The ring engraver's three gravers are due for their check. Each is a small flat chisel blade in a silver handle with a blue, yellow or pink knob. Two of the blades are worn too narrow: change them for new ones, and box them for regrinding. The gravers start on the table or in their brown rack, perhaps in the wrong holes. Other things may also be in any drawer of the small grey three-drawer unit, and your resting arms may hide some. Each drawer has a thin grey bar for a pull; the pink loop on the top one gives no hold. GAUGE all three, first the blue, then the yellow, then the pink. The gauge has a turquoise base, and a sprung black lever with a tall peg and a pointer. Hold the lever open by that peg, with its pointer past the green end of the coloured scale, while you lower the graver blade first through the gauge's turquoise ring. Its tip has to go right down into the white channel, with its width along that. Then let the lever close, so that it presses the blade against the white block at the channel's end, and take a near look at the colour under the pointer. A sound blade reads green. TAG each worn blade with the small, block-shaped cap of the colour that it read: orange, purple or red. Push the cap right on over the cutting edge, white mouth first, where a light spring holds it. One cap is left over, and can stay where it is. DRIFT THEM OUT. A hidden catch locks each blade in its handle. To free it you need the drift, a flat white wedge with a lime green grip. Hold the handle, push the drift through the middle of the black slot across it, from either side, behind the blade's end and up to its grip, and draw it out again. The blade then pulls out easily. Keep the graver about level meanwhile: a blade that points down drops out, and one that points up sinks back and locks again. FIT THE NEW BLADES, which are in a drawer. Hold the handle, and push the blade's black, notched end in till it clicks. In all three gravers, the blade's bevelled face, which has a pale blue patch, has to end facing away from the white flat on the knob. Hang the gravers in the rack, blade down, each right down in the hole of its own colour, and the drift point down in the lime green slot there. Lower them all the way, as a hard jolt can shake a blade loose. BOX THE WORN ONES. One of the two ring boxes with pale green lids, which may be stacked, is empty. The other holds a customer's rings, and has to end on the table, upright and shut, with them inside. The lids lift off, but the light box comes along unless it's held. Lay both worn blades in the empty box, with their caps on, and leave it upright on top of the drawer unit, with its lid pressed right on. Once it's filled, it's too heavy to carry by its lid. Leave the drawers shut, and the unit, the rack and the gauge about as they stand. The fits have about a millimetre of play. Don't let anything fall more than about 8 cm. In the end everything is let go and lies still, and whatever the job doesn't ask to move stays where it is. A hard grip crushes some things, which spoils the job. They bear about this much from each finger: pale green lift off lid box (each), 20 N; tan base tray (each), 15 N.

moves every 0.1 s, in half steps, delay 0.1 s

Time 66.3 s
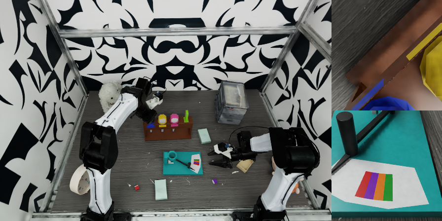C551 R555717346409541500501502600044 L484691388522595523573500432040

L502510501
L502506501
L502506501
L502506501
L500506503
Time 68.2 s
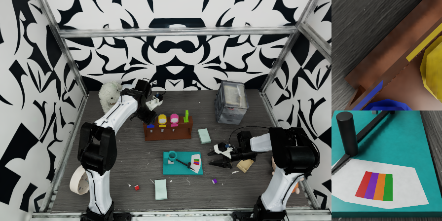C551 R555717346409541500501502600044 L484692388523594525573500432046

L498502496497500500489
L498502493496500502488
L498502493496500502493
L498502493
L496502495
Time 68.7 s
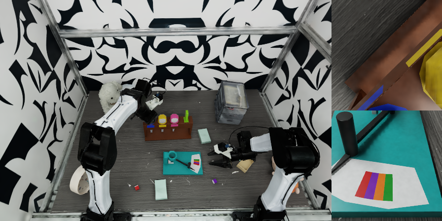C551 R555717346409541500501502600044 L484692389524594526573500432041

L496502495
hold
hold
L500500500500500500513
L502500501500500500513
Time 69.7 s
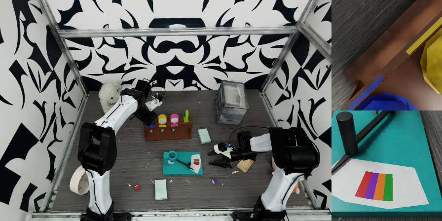C551 R555717346409541500501502600045 L483692387522595523573500432053

L496434479498512496500
L504414482503536490500
L510406480507558485500
L521420486512584479500
L531444489514602475500
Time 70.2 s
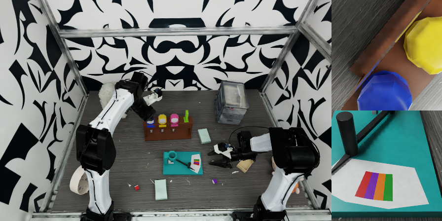C551 R555717346409541500501502600045 L483679386528594522562500422053

L535492494510602477500
L534530499504598478500
L528544496501576483500
L522538497501556486500
L518520494500536487500
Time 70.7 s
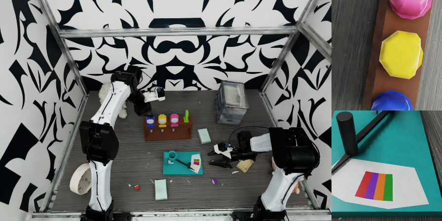C551 R555717346409541500501502600045 L485678389545589509516502401053

L516508495501522488500
L512504497499514489500
L511506496497508490500
L508506496496506492500
L508508496496506492500
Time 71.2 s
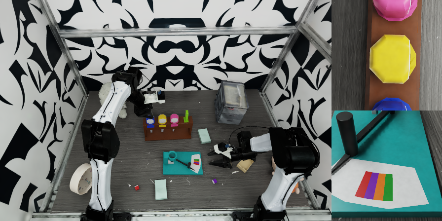C551 R555717346409541500501502600045 L486679389547588506506504400053

L510508497496504492500
L508508496495504494500
L508508496495504494500
L505508496495502496500
L504504498
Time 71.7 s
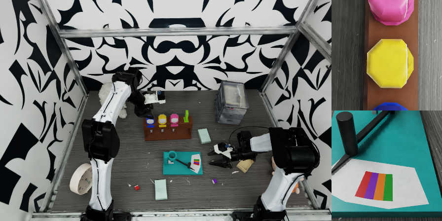C551 R555717346409541500501502600045 L487679389550587504504502400053

hold
hold
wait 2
L515498507503498500500
L530496513
L555500520510496497500
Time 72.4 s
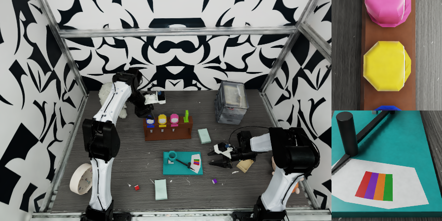C551 R555717346409541500501502600045 L488680389550586503504501400053

L573506524515496497500
L562522508511496499500
L540530498507496501500
L513516500507494501500
L500492510510494500500
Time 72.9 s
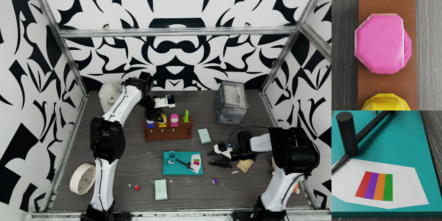C551 R555717346409541500501502600045 L499687388551586502502501400053

L497470513516496499500
L497466510513496500500
L497466508513496500500
L495466506512496501500
L498476506510496500500
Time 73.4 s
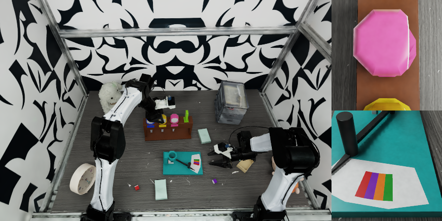C551 R555717346409541500501502600045 L499688389552586503503502400053

L499488504506498502500
L503508502500498503500
L504528501496500505500
L507536501494500505500
L509544502491500505500
L507542501491500505489
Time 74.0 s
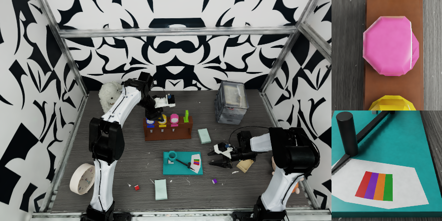C551 R555717346409541500501502600045 L499685389552585506504505400053

L506542502491500505489
L506534502494500505487
L505528504496500505493
L505526504496500505491
L505526504496500505495
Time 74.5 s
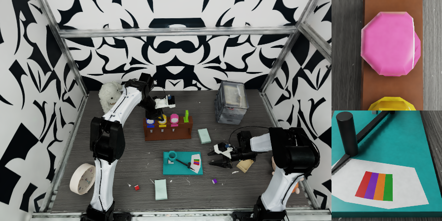C551 R555717346409541500501502600045 L499688390551586505504503400035

L504524501495500504466
L504524501496500502467
L504522501496500502468
L504522501498500503468
L504522501498502503468
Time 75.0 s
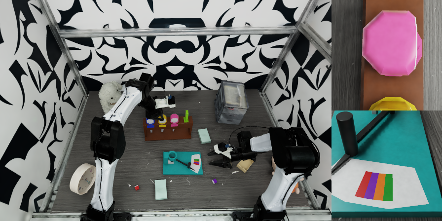C551 R555717346409541500501502600045 L499688390551586505505503400032

L504522501
L503522500
L504522501
L504522501
L504522501
R489488504500504500489 L499512494496502502490
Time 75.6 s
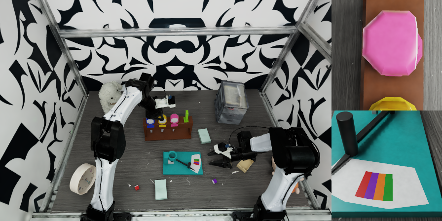C551 R555717346409541500501502600045 L499688390551586504505502400032

R479478507499508502489 L493504489494502505490
R451446495501512506493 L487474490496500502490
R425422482502514507500 L482446494500498503490
R406404468505512509500 L491424465
R401396468505516509500 L503406431501500498490
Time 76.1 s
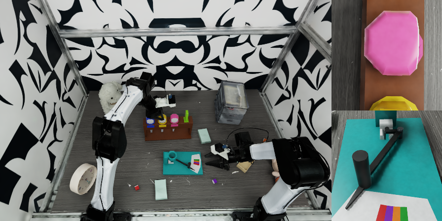C551 R548709341408540503504502600034 L499687390550587503505501400032

R416412475507514508500 L518402385
R429428480505514506500 L529390342499502494490
R455454496504512505500 L543382305492504491490
R470472499505508504500 L560372293491508485490
R487484507504508501500 L568370315497510478490
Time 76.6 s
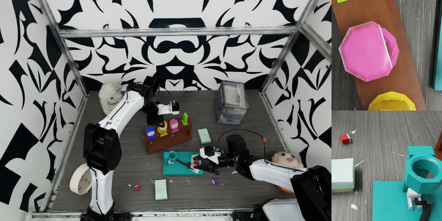C551 R533695332407536505505499600034 L501681373541591504505502400032

R491490508506506502500 L565378332498510473490
R493490509506504502500 L552410361492510471490
R494494508506504502500 L542450384482512474490
R494494508509502502500 L530478409476510476490
R494494508509502502500 L525486416472510478490
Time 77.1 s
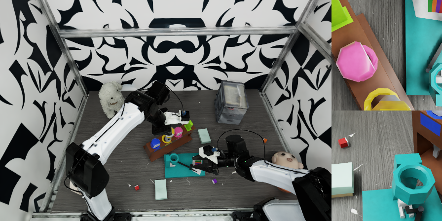C551 R532694332407536506507500600034 L507669358543589513502514401032

R495494506507502501500 L528486415470510479490
R498496506 L528486415470512479490
R499498504 L527486417470512479490
L528486415470512479490
L528486415470512479490
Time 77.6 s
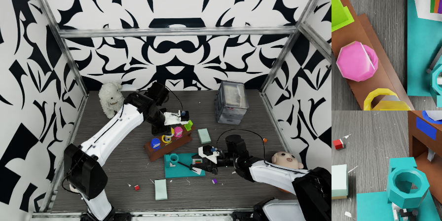C551 R532694333407536508508497600034 L507669357543589515503515401032

L527486417469512481490
L527486417469514481490
L527486417469514481490
R511516493500490497500 L527486417469514481490
R524534486499482494500 L528486415469514481490
R544564499499478492500 L527486417469514481490
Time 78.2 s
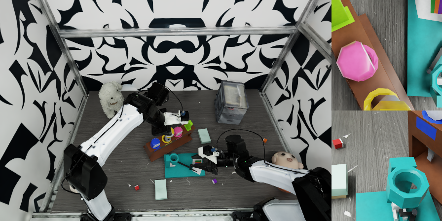C551 R532695333407536508507496600034 L507669357543589515503515401032

R561584517499476489500 L527486417469514481490
R541574522496480492500 L527486417469514481490
R517554514495482496500 L527486417469514481490
R487530497498486503500 L527486417469514481490
R470516497498490506500 L527486417469514481490
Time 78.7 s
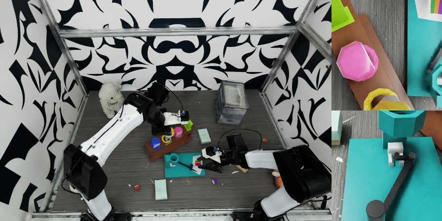C551 R541709337411545500501501600034 L507669357543589515503515401032

R461508495499492507500 L527486417469514481490
R461508495498496506500 L527486417469514481490
R469512494495498504500 L527486417469514481490
R475518493493500502500 L527486417469514481490
R483520492493500499480 L527486417469514481490
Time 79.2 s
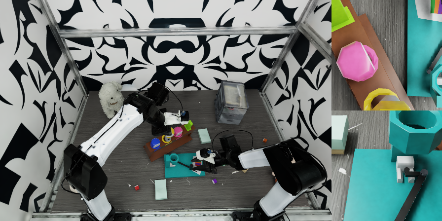C551 R534711336409542496495499600034 L507669357543589515503515401032

R492520491491500498480 L527486417469514481490
R498516493492500497490 L527486417469514481490
R504514495492500497500 L527486417469514481490
R509514502494500498500 L527486417469514481490
R511514509492498497500 L527486417469514481490
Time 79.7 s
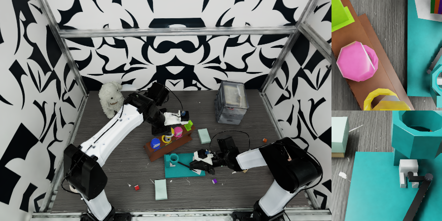C551 R532712336409542496495500600015 L507669357543589515503515401032

R514514518492498497500 L527486417469514481490
R515510527493498499500 L527486417469514481490
R513504533 L527486417469514481490
R510502533 L527486417469514481490
R507502533 L527486417469514481490
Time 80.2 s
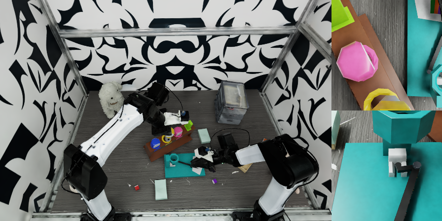C551 R534714339410543495496503600015 L507669357543589515503515401032

R506500535499498502500 L527486417469514481490
R504500534 L527486417469514481490
R501498534 L527486417469514481490
R501498528 L527486417469514481490
R500498523499498504500 L527486417469514481490
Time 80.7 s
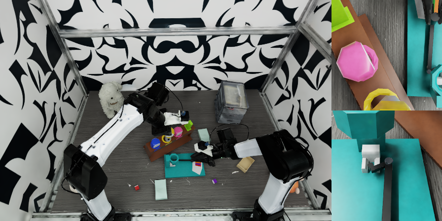C551 R534714346410544496496502600015 L507669357543589515503515401032

R500498513 L527486417469514481490
R502500507 L527486417469514481490
R502498507 L527486417469514481490
R502500507 L527486417469514481490
R502500507 L527486417469514481490
R502500507 L527486417469514481490
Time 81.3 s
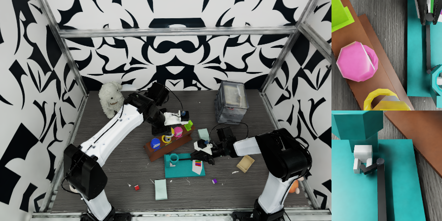C551 R534714348410544496496502600015 L507669357543589515503515401032

R501498506 L527486417469514481490
R502498501 L527486417469514481490
L527486417469514481490
L527486417469514481490
L528484412468512480490
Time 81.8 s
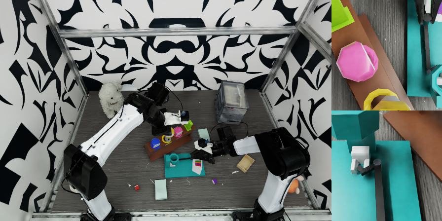C551 R534714348410543495495502600015 L507669357543589515503515401032

L530484406466512479490
L530482402464512477490
L500500500500500500490
hold
L502500497
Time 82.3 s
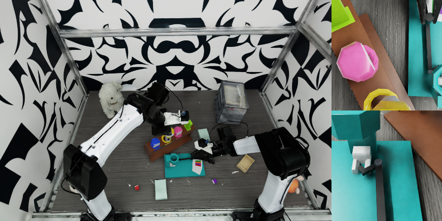C551 R534714348410543495495503600015 L507669358543589516504515401032

L510494477491506493490
L518484461487510487490
L518482461488510486490
L518482461488510486490
L518482461488508486490
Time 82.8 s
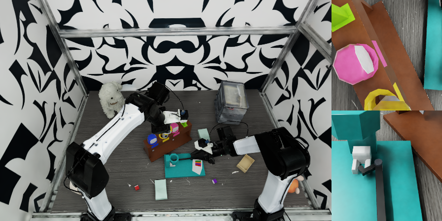C551 R534714348410543495495503600015 L505671362538590521506520402032

L519482456487510485490
L521480450485510483490
L523480444484510482490
L524480440482510481490
L526478434480510480490
L527480430478510480490
L529482426476510479490
L529484424474510478490
L530486422472510478490
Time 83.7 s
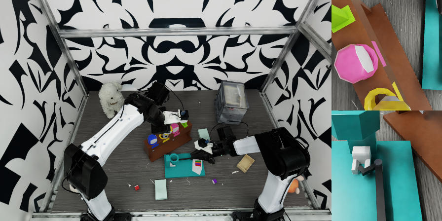C551 R534714348410543495495503600015 L505669361539590521506521402032

L531486421470510477490
L530488422470510477490
L530488422470510477490
L527488422472510478490
L526490424472508481490
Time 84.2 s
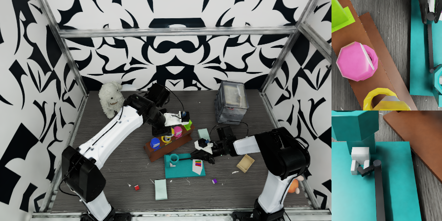C551 R534713348410542494495503600015 L507668356543589517505517402032

L522488429472508481490
L522488429472506481490
L522488426470506479490
L523486424470506479490
L522486426470506479490
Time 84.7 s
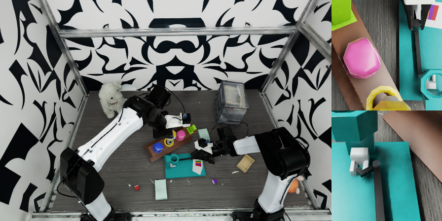C551 R534713348410542494495503600015 L509668353545588514504514401032

L520488432472506481490
L515490441475504483490
L510490452480502487490
L512492449478504486490
L513494444478504486490
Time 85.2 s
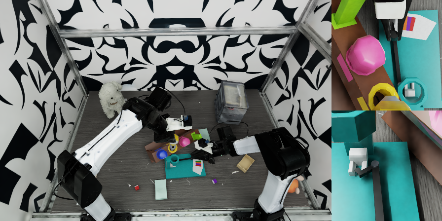C551 R534713348410542494495503600015 L511666347550586508503508400032

L515494441475504486490
L516494437474504485490
L519496434471506485490
L518498431471506485490
L519500434470508487490
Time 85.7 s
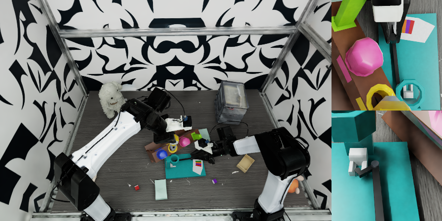C551 R534713348410542494495503600015 L512665345552585508503507400032

L509502449476504492490
L497494500496496495490
L493494525508492496490
L493494532512492497490
L491496534514492495490
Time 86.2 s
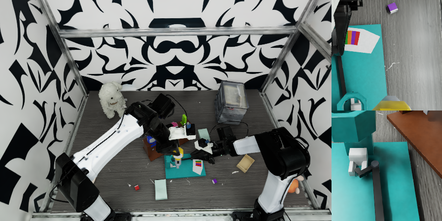C551 R534713348410542494495503600015 L515666333555583489496489401032

L493496532514492495490
L495494526512494497490
L499494517511498499490
L499496512507498501490
L499498507
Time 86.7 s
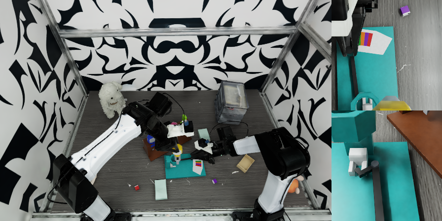C551 R534713348410542494495503600015 L514665336557582494499493400032

hold
hold
hold
hold
hold
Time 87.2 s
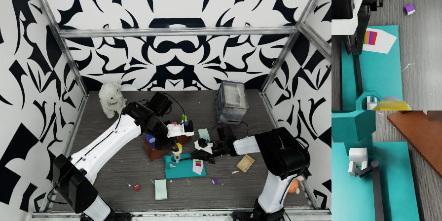C551 R534713348410542494495503600015 L514665337557582496500495400032

L501500498
L501504498
L501504498
hold
L501506498
L500508500
L500510500
L498512499
L498512499
L498512499
L500510500501500498490
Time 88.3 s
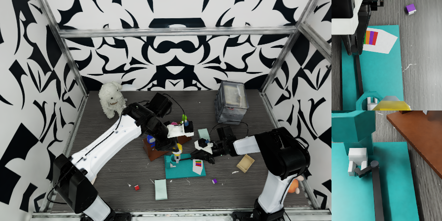C551 R534713348410542495495503600015 L514666337557582496500495400032

L500510500
L499510502
L499510502
L500512503
L500516500
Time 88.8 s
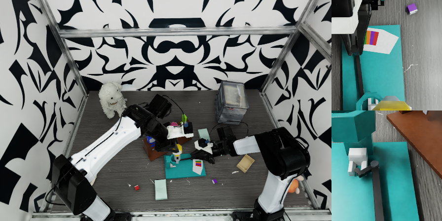C551 R534713348410542495495503600015 L514668337557582496500496400032

L500516500
L500518500
L502516501
L502518501
L503518500
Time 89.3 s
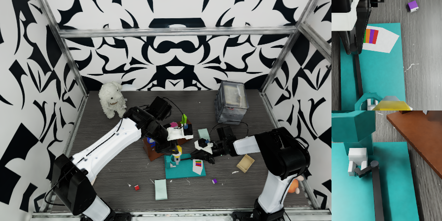C551 R534713348410542495495503600015 L514671337557582496500496400032

L501518498
L501516498
L501516498
L504516498
L504518498
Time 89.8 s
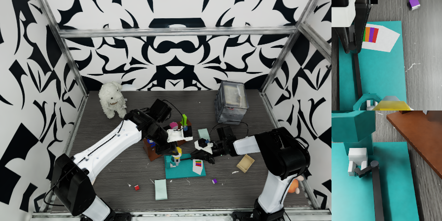C551 R534713348410542495495503600015 L514673337557582496500495400032

L504518498
L502518497
L502516497
L502516497
L505516496
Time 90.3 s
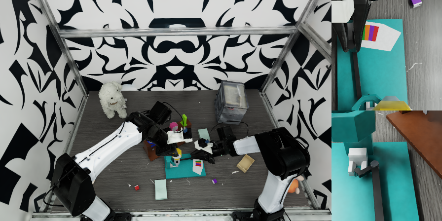C551 R534713348410542495495503600015 L514677337557582496500495400032

L505518496
L504518498
L502520497
L502518497
L504518495
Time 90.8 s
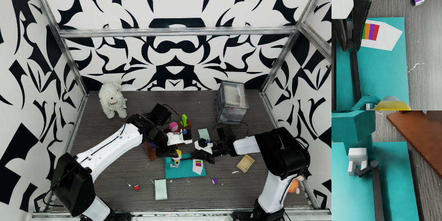C551 R534713348410542495495503600015 L514679337557582497501496400032

L505524496
L505528496
L505532496
L500500500500500500490
hold
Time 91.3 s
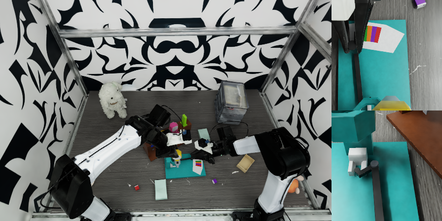C551 R534713348410542495495503600015 L514679337559581498501497400032

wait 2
L499500502500500503490
L494498508502500504490
L490496513504498505490
L489494514505498506490
L490492520508498506490
L490492523508498506490
L491490528509498505490
